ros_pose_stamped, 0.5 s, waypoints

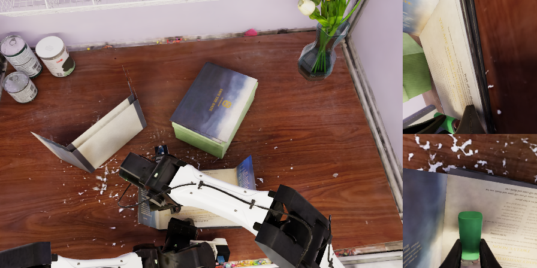R 231 85 44, 15 4 -99, 23 -97 -1, 23. L 170 42 26, 69 -21 -70, -67 19 -72, 0. Camera 9 -6 874, 43 2 -90, 1 -100 -2
right_pose: {position: {x: 0.2312, y: 0.0853, z: 0.0443}, orientation: {x: -0.990, y: -0.114, z: -0.077, w: 0.013}}
right_gripper: {position: 0.0232}
left_pose: {position: {x: 0.1700, y: 0.0425, z: 0.0258}, orientation: {x: -0.554, y: 0.736, z: -0.314, w: 0.230}}
left_gripper: {position: 0.0000}

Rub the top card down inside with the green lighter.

right_pose: {position: {x: 0.2308, y: 0.0637, z: 0.0388}, orientation: {x: -0.990, y: -0.117, z: -0.071, w: -0.024}}
right_gripper: {position: 0.0000}
left_pose: {position: {x: 0.1584, y: 0.0618, z: 0.0053}, orientation: {x: -0.545, y: 0.763, z: -0.263, w: 0.228}}
